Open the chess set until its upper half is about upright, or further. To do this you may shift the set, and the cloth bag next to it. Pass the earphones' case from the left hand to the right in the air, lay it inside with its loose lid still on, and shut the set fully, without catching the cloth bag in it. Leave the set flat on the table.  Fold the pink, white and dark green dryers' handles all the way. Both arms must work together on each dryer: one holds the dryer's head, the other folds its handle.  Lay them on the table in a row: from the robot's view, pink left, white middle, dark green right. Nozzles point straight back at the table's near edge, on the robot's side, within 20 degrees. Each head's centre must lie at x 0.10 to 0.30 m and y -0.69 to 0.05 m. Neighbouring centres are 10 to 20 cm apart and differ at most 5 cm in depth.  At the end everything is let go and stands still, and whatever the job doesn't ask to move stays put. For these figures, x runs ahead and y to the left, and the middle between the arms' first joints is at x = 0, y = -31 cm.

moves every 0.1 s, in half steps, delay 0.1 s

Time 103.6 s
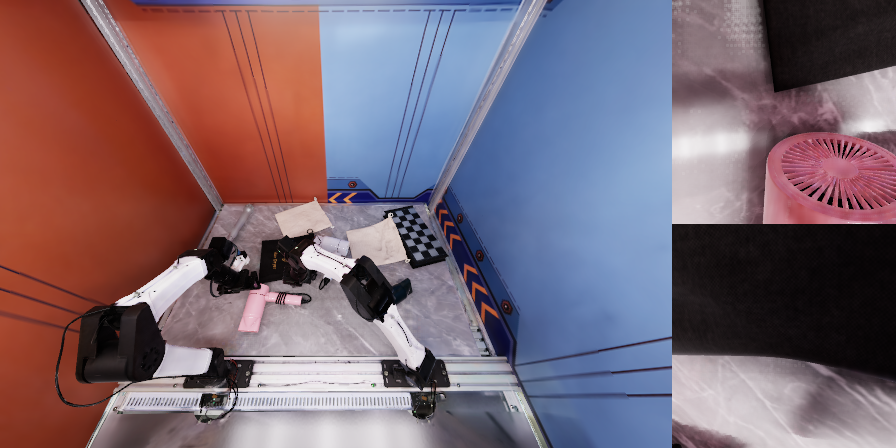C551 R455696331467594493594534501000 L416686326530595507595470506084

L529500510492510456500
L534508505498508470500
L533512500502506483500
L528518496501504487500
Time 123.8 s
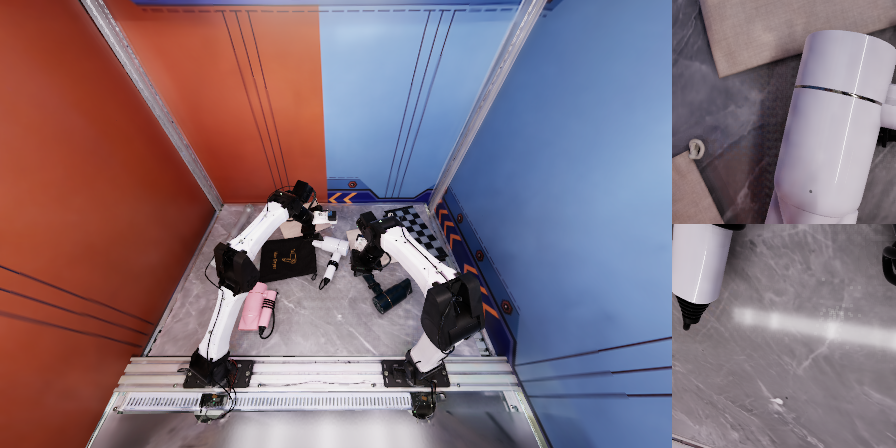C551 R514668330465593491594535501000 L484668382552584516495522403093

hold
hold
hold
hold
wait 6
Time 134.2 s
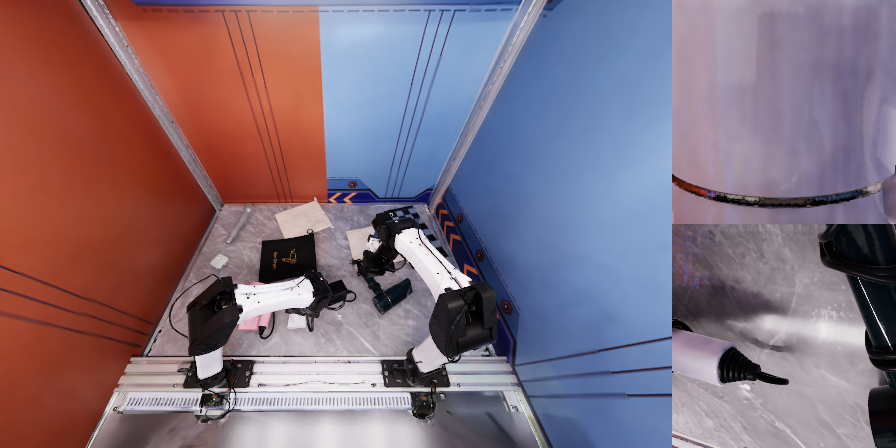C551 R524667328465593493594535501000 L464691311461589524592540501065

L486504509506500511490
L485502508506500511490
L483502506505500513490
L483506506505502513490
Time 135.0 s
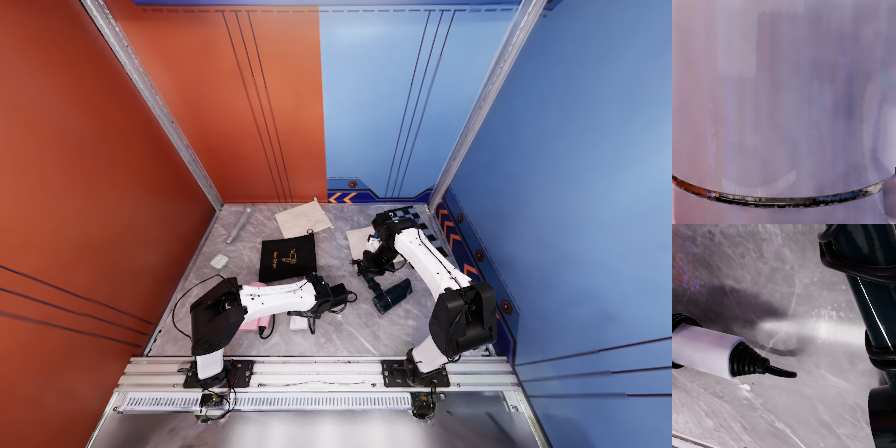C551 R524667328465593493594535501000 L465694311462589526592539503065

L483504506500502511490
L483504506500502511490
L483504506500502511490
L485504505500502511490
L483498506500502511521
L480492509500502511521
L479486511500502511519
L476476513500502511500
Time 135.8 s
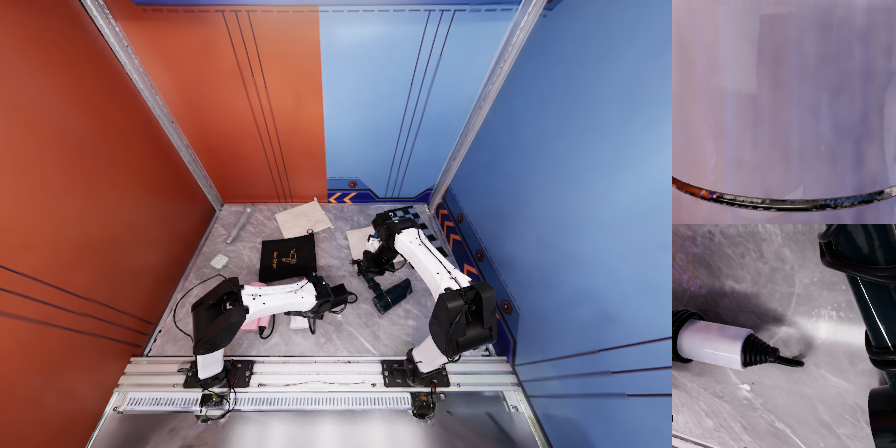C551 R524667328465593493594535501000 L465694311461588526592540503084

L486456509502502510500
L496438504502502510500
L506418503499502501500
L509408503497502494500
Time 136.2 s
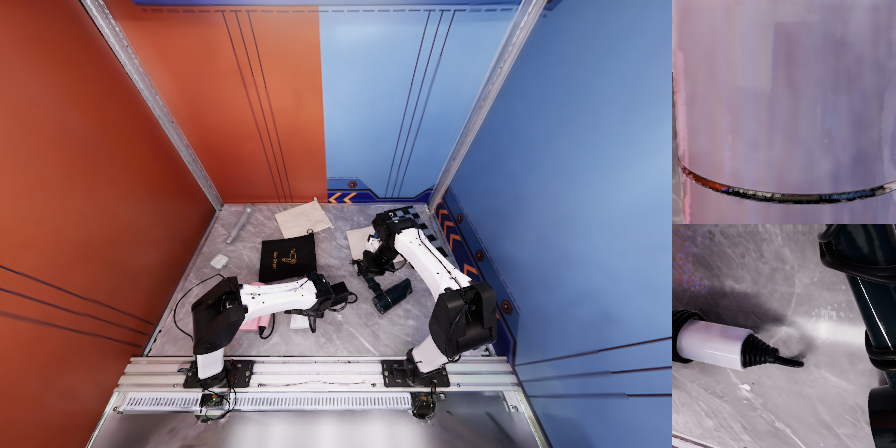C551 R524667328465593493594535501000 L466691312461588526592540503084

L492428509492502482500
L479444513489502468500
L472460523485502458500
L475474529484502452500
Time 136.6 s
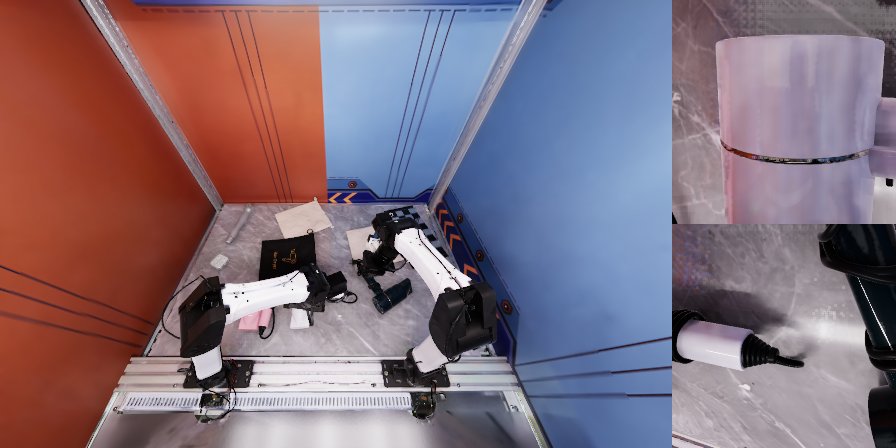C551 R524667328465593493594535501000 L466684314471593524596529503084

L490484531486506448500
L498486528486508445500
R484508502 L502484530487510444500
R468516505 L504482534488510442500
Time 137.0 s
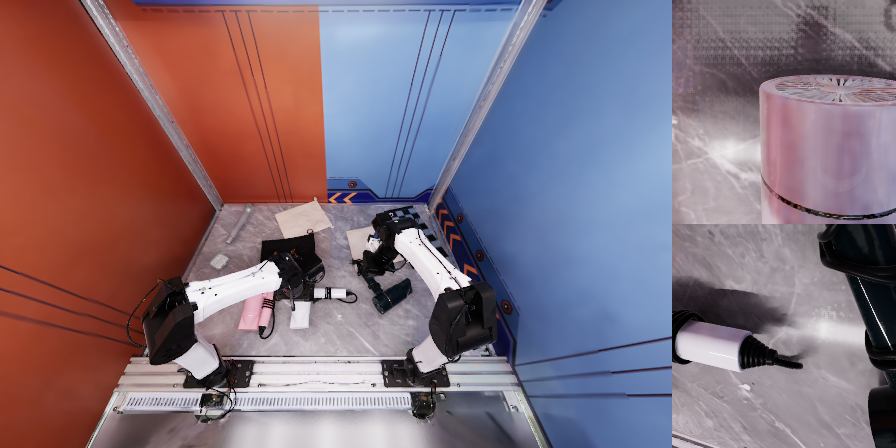C551 R524667328465593492594535501000 L461683319493599515600506504084

R445528509 L507480531491510442500
R425536515 L508478529493510444500
R438530516 L512476519496510455500
R437530520 L515476519497510456500
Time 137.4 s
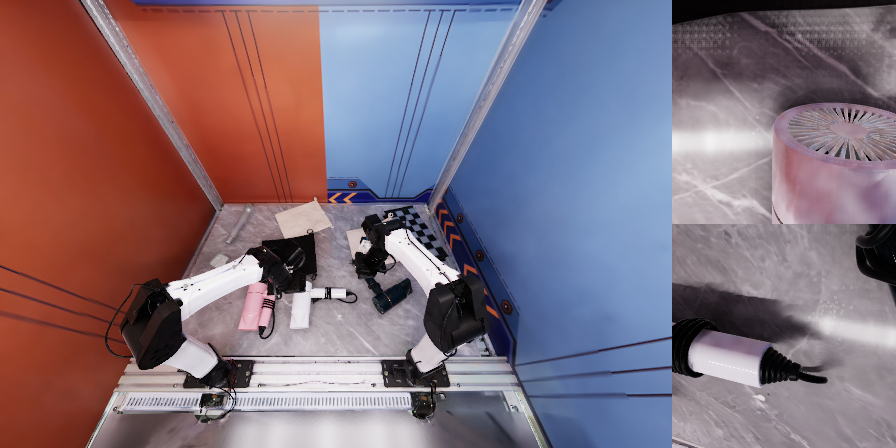C551 R517671328466594490594534502000 L458684323516598508598483506084

R433530525504504501500 L513478518497510456500
R429530523504502501500 L508480518497508459500
R423530526507502501500 L511486521497508456500
R426522532510504504500 L518492519499508455500
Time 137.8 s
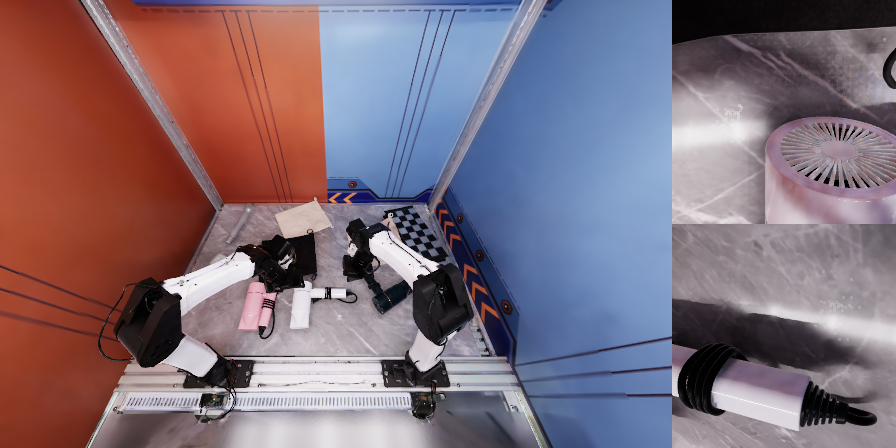C551 R507678329467594487594533501000 L458685326533594504594467507084

R442508533511504502500 L517492516500508462500
R456504530511504502500 L526504511502508474500
R468500525510504501500 L531512508502508483500
R474500522510502501500 L530520503502506489500
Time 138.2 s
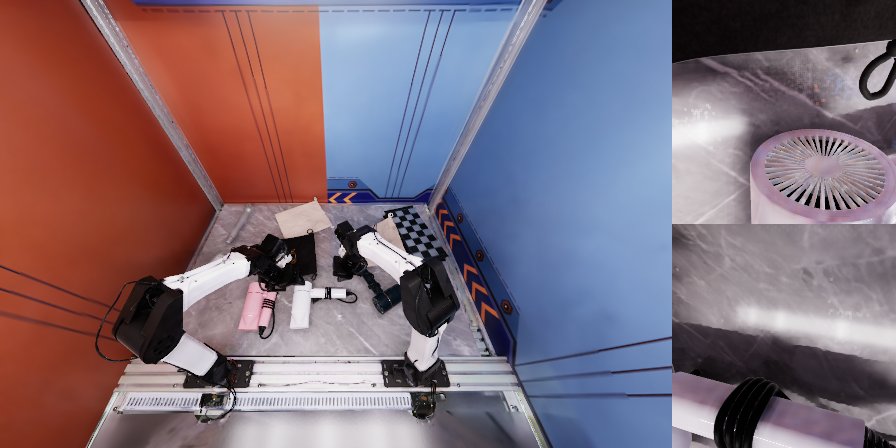C551 R500681331466593488594534500000 L459687328547589502588453507084

R477500519508500500500 L526520502503504491500
R481498518508500500500 L521512501501504493500
R486494517508500500500 L516514498
R489492517508500500500 L513512498
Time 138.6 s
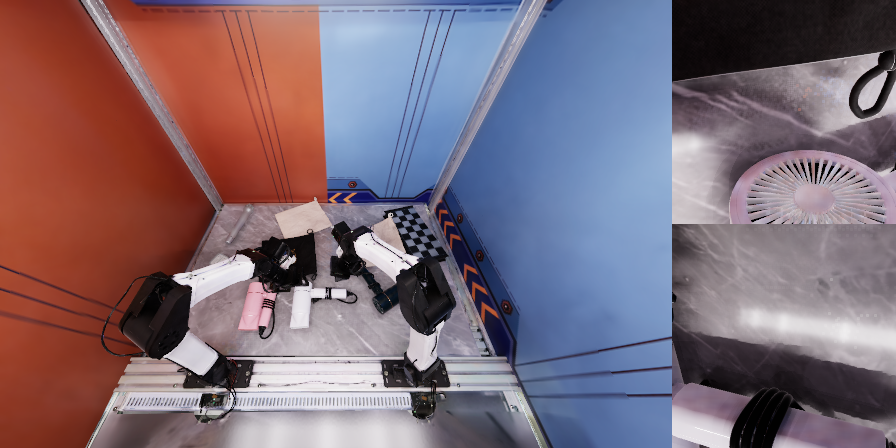C551 R497682332466593489594534499000 L462690329550587502586450504084

R491492516508500500500 L511514497
R491494516508500500500 L510516495
R492494514508500500500 L508516497
R492494512507500501500 L506512497
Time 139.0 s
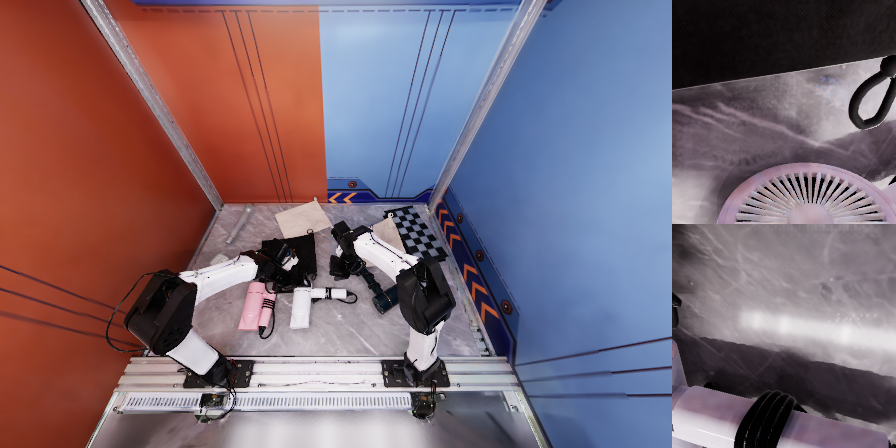C551 R497682332466593490594534500000 L464692329551586502586449504084

R495496509 L503508497
R497498506
hold
hold
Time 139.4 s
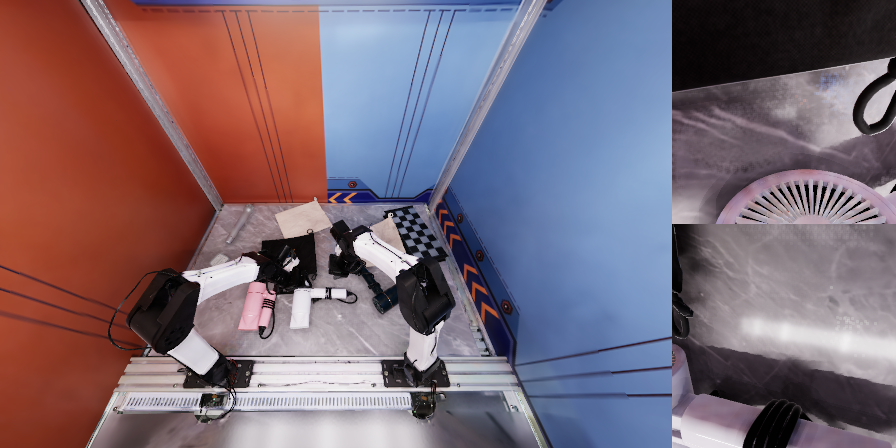C551 R496682334466594492594535500000 L464693328551586502586449504084

hold
hold
hold
R504520498 L506498503500500503460
R508538500 L510496504500500503460
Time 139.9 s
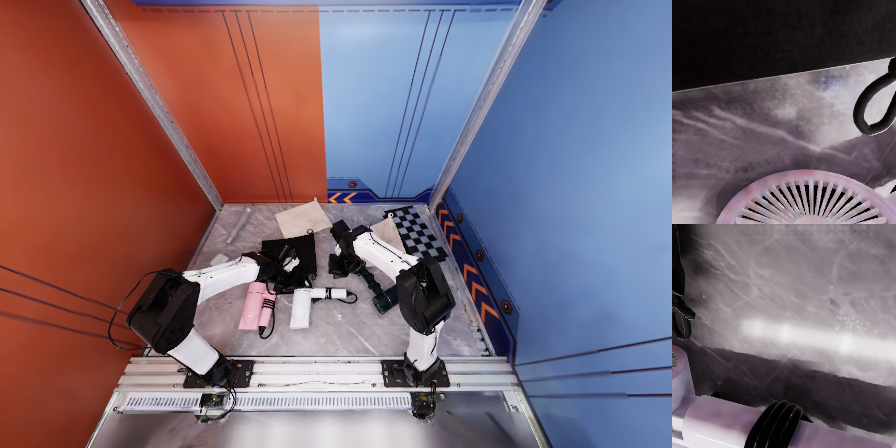C551 R496682334465594493594535501000 L465693328552585502585448504076

R511560500 L503498506500498506460
R514574497 L500500503499498504460
R510572498 L497500503499498504460
R507562501 L497500503500498506460
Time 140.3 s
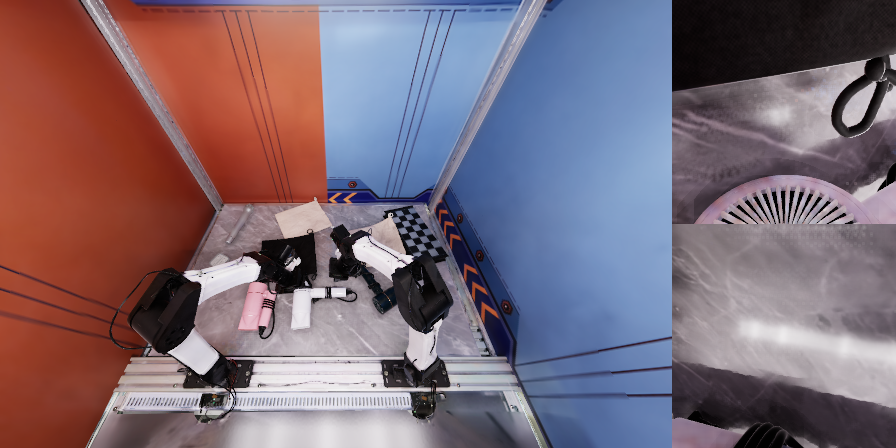C551 R496689333466594492594534500000 L466693328553585502585447504067

R513540493 L497500503500498500490
R518522481 L497500503500498494490
R527512460 L497500503500498489490
R529500445504500501500 L499500501500500486490
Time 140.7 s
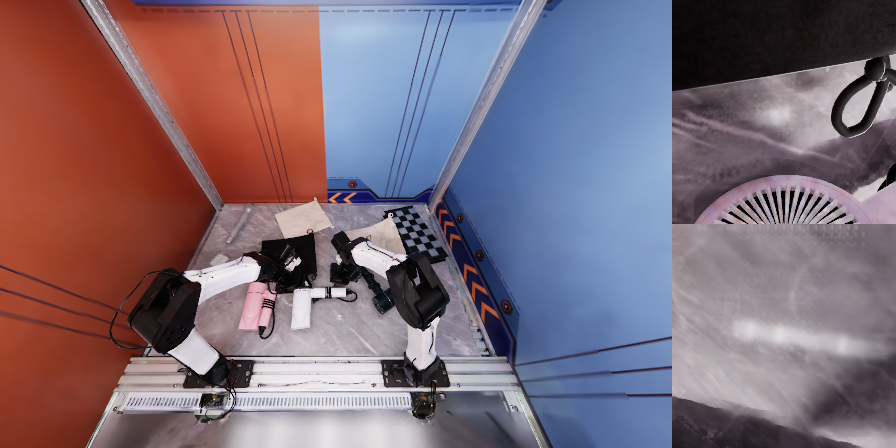C551 R497696332466594491594534500000 L466693328553585502585447504067

R523488434510500501500 L497500500500500486490
R520490426508502500500 L496500502500498489490
R506496418507502498500 L493500502498498490490
R496502414506504497500 L490500502500498492490
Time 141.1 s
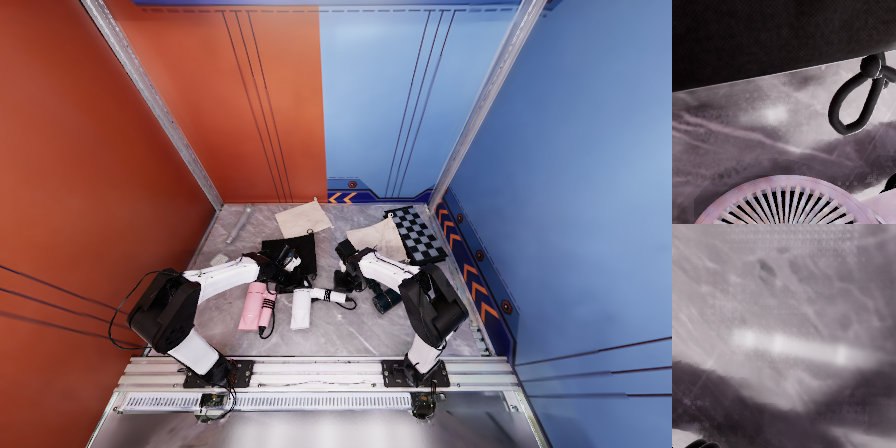C551 R500695325465594498594535502000 L466693328555584501583445502067

R485504414504506498500 L487500502498498493490
R478504419504508498500 L486500503498496493490
R469504427506508500500 L484500502497494494490
R464502436507510501500 L482500502496494496490
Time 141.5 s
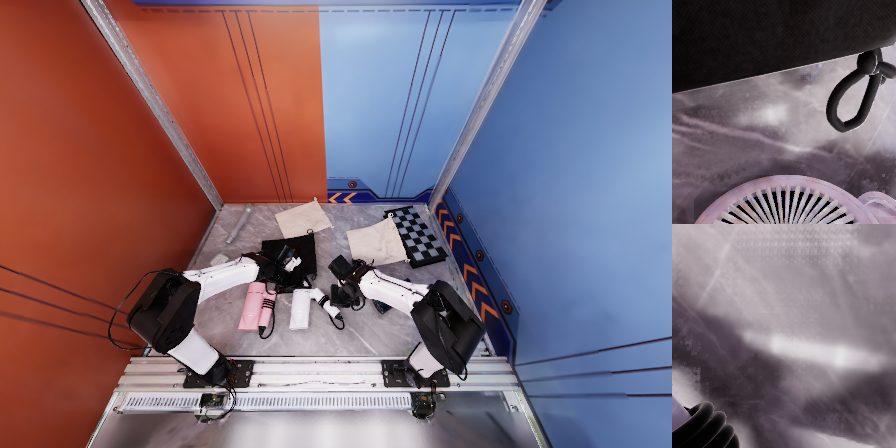C551 R497695312466594502594534504000 L466693328556583501583444500067

R459502445507510501500 L482502502496494502490
R452500452509512503500 L480502503497492506490
R447498463510512504500 L482502502496492510490
R440498471511512505500 L483500503496492513490
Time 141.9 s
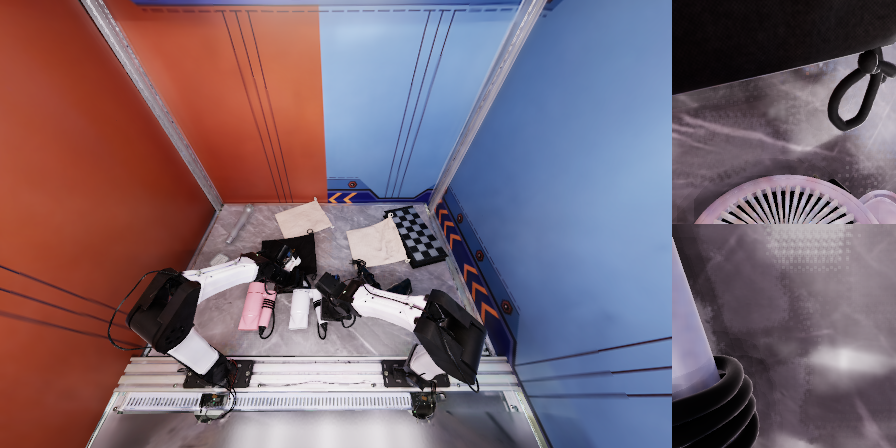C551 R489696302468594507595532504000 L466693328557582501582443499067

R433498484510512504500 L485500505498492514490
R423496494509510505500 L486500503498492511490
R415490508507508507500 L489502506499492507490
R414488518507508510500 L489502509500492506490
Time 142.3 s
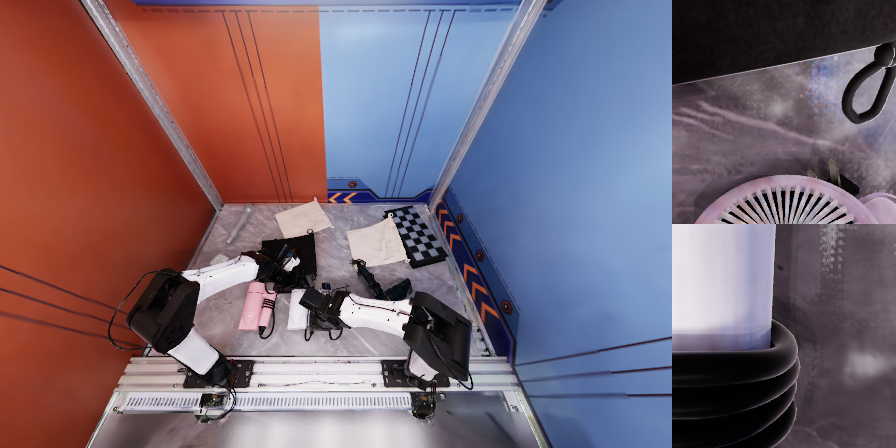C551 R481697297471595510596529503000 L464693328553585499585447500067

R426484521506504514500 L492502509499492504490
R428476518509500522500 L492504506497490503490
R430472516509498528500 L494504503496488502490
R430472516511496529500 L494504503496488502490
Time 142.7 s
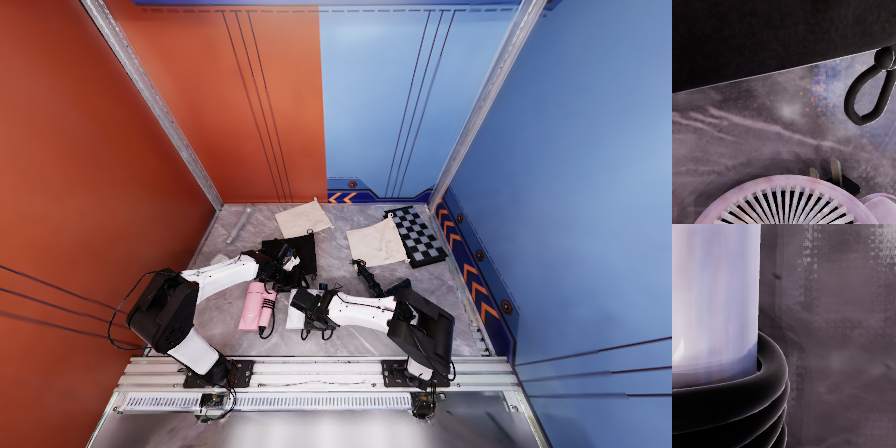C551 R480699298480597510598521498000 L464692328551586500586449498067

R451472517508494529500 L496504504496488502490
R469472518508494529500 L496504504496488502490
R484472517507494528500 L496504504496488502490
R488472516507492528500 L496504504496490502490
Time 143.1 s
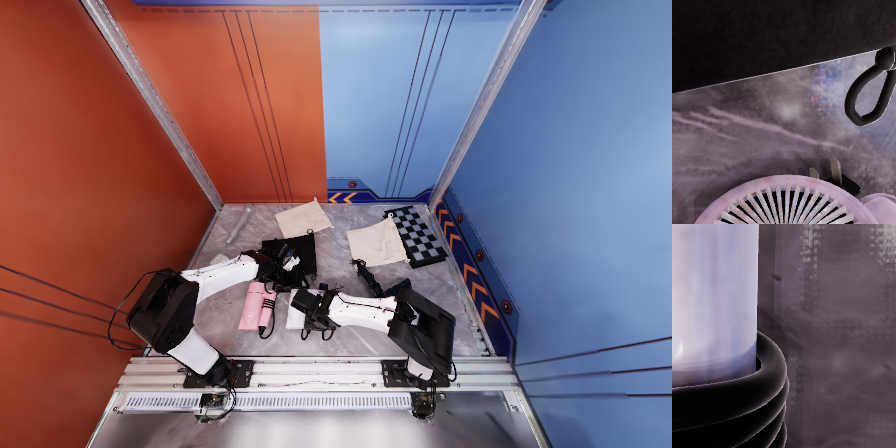C551 R480699298478597511597523498000 L464692328551586500586449499067

R496474513505492524500 L496504504497492500490
R503478511505494518500 L496504504499494501490
R510482507503494514500 L497504503
R514488505502494510500 L497504503
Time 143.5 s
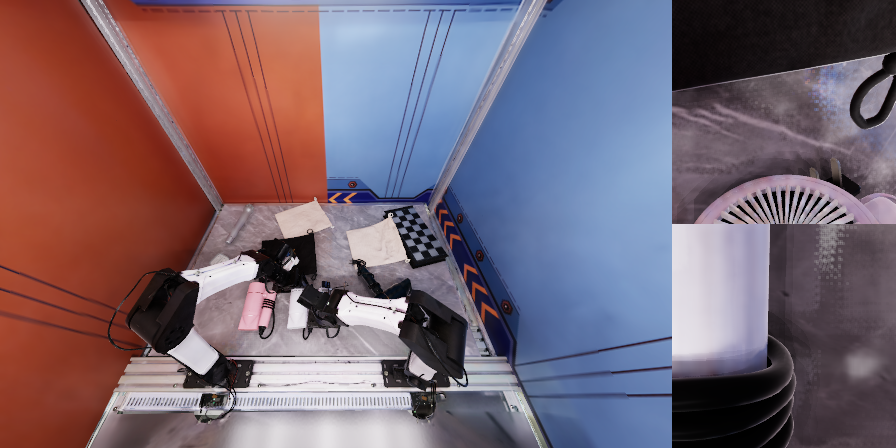C551 R480697300470595512595531499000 L464692328551586500586449503067

R518492501500494506500 L497504503
R518494501 L497502503
R520494499
R524496498
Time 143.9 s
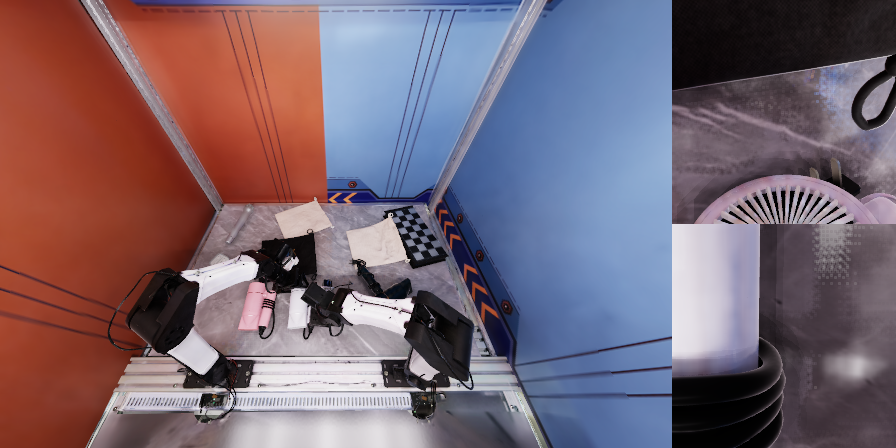C551 R482696300468594511595533500000 L464692329551586501586449504067

R521496498
R517496497
R511496497
R510496495
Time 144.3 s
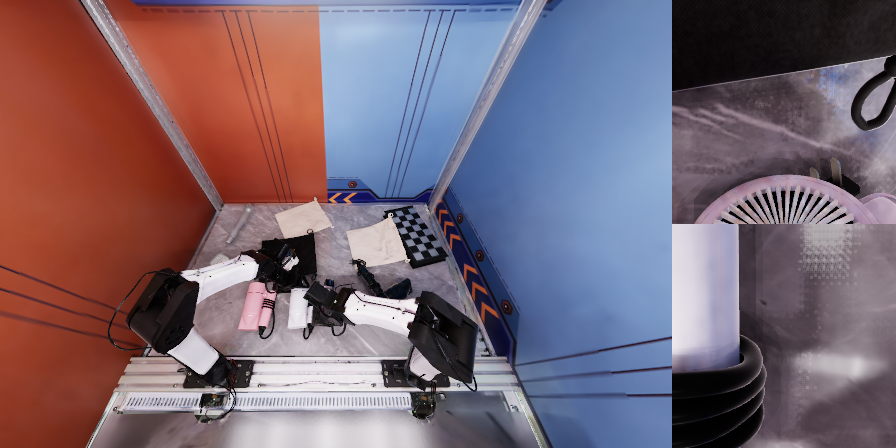C551 R483696300467594511594533501000 L464692329551586501586449504067

R511496497
R511496497
R508496497
R504498498
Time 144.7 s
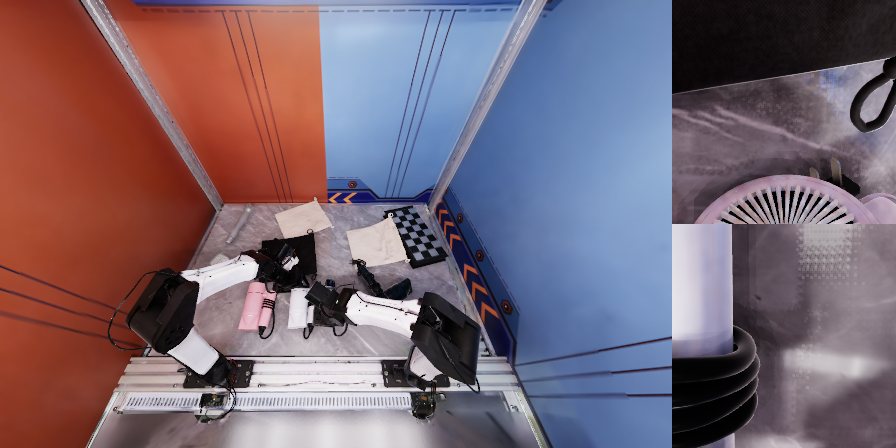C551 R484696300467594511594533501000 L464692329551586501586449504067

hold
hold
hold
hold
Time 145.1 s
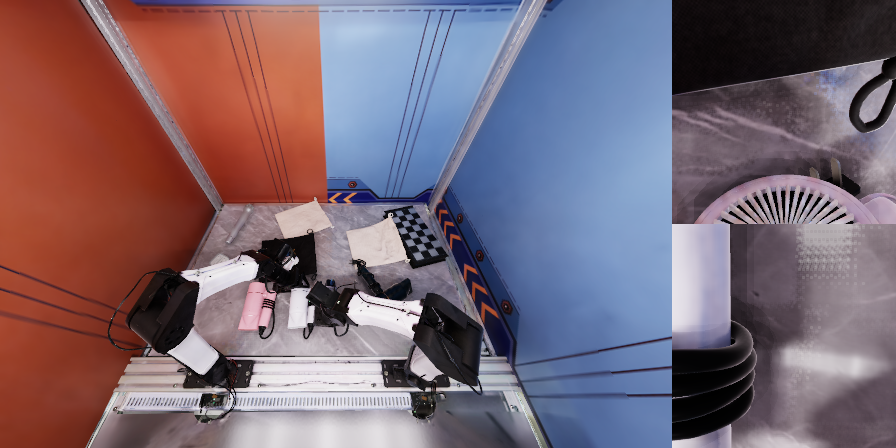C551 R485695300466594511594534502000 L464692329551586501586449503067

hold
R503480500500502500540 L503496503500500500519
R507458501500502500540 L507488507500500500519
R513430501500500500540 L510484510500500500517
R513408504500498500540 L522466509498500493500
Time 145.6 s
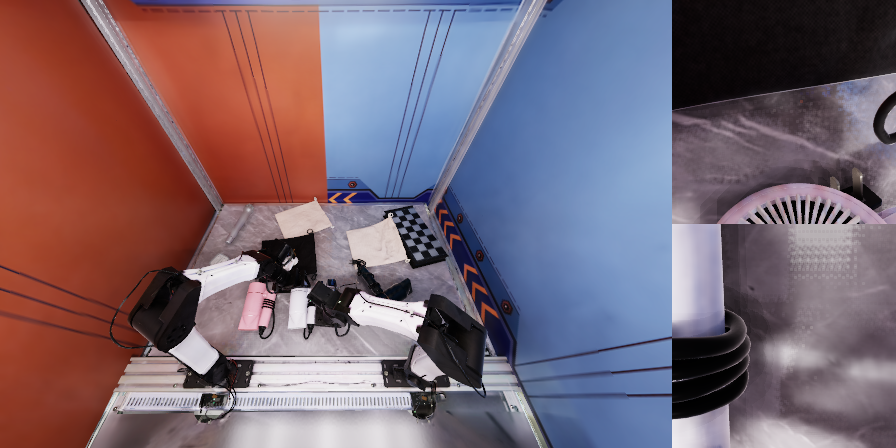C551 R486693300467594511594533502043 L463694330548588502588452504084

R511408502500496500540 L524462509497502492500
R531432502500482492528 L517448505497502489500
R551456501498466484512 L508436500497502489500
R562478504499454480505 L491416495497502489500
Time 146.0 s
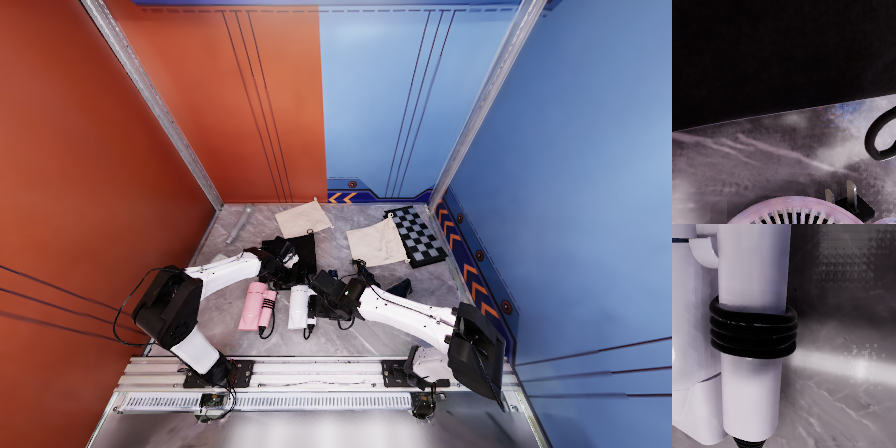C551 R488680302464593512593536506091 L463693332546589503589454504084

R561484502502446480500 L479394494498504487500
R552486500502442483500 L483370498501504484500
R547486500502442486500 L496358496501504484500
R534486499501452490500 L510380487501506484500
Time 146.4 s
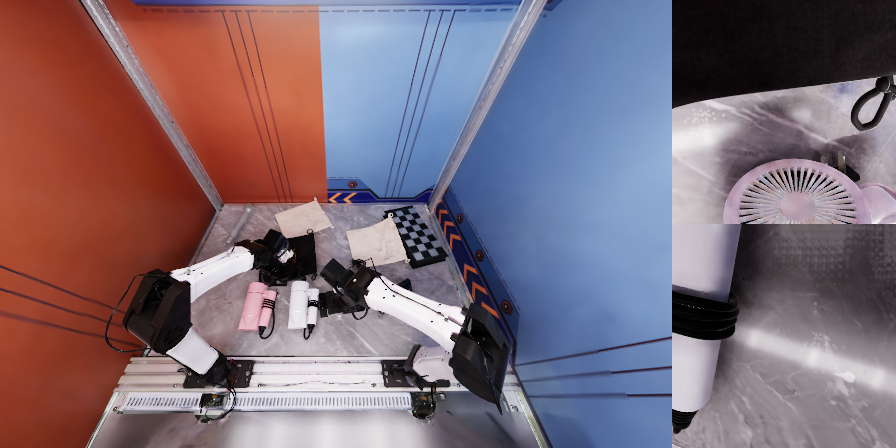C551 R498678304471596505593527526093 L459684333545589503589455505084

R535486500502450489500 L526394478497506486500
R540486502502448489500 L539402473494506486500
R545484507502444486500 L543406477497504486500
R550486508502440486500 L543416480497502486500
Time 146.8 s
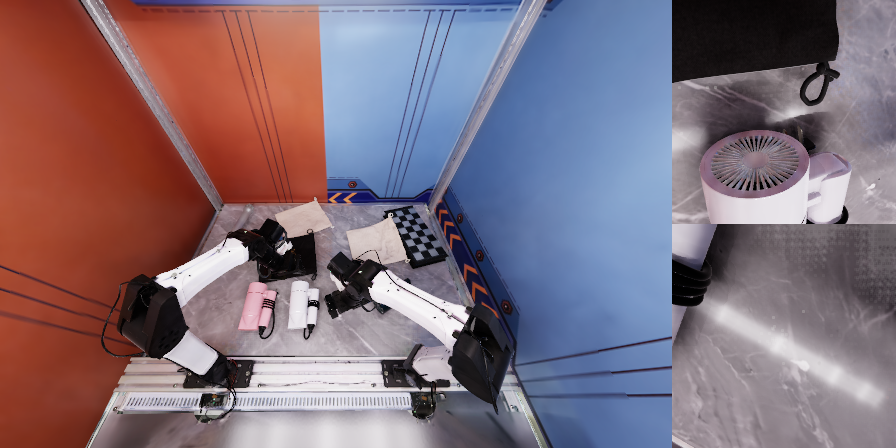C551 R504677305475597501586521546093 L460672334545589503589455503084

R551486507501438484500 L528442479494500486500
R554490507499438483500 L518454481493500487500
R555494505501438482500 L515460484495500487500
R557496507501436479500 L515460487497502486500
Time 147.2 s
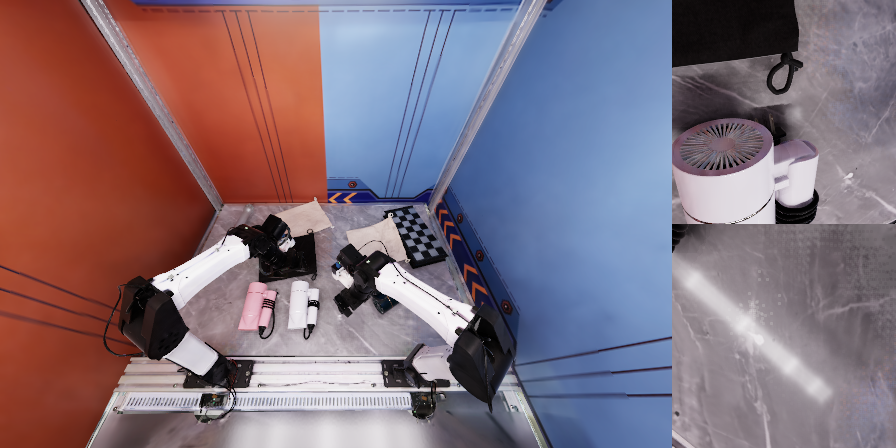C551 R513675308480598498572516568093 L463668333545589503589455504084

R558496508501436479500 L517460488498502487500
R558494511501438479500 L518460490498502487500
R558494511501438479500 L518462490500502486500
R560494509501438479500 L515472490498502487500
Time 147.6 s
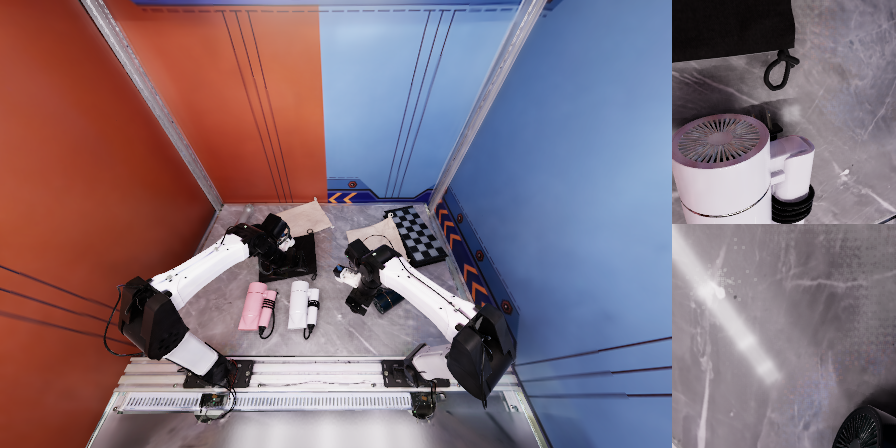C551 R521674311488599496551509586093 L463666333546589502589454504084

R560494509501438479500 L510480490498502490500
R560492509499438480500 L507486493500502494500
R560490512499438480500 L503490497
R560488512499438480500 L501494501
